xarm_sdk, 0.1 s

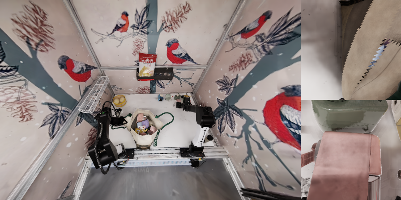R 511 -322 45, 71 -2 -70, -2 -100 1, 86. L 220 281 174, 25 -53 -81, -5 -84 54, 10. Camera -120 59 884, 65 -1 -76, -2 -100 0
right.set_servo_cartesian([511.2, -322.0, 44.7, 179.3, -45.2, -0.8])
right.set_gripper_position(796)
left.set_servo_cartesian([220.5, 280.6, 173.8, 146.4, -14.0, 5.7])
left.set_gripper_position(97)

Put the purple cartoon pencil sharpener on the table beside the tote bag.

right.set_servo_cartesian([492.8, -295.4, 123.3, 183.1, -49.7, -3.4])
right.set_gripper_position(808)
left.set_servo_cartesian([220.4, 280.9, 173.6, 146.6, -14.0, 5.6])
left.set_gripper_position(46)
